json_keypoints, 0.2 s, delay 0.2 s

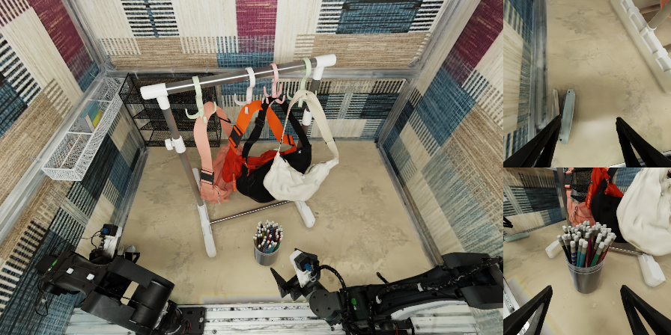R 129 -44 129, 80 55 -25, 57 -82 0, 92. L 173 458 101, 62 -17 -77, -15 -98 9, 75. Camera -110 55 881, 62 0 -78, -2 -100 -1
{"right": {"points": [33.0, -110.5, 158.6, 96.8, 1.7, 129.2, 160.4, -90.4, 128.7]}, "left": {"points": [98.3, 478.6, 193.4, 165.2, 411.4, 105.7, 179.9, 505.3, 96.9]}}

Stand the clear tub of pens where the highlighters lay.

{"right": {"points": [33.0, -111.0, 157.7, 96.8, 1.1, 128.1, 160.4, -91.1, 127.8]}, "left": {"points": [100.1, 507.4, 196.9, 165.9, 447.9, 103.2, 180.5, 541.5, 101.9]}}
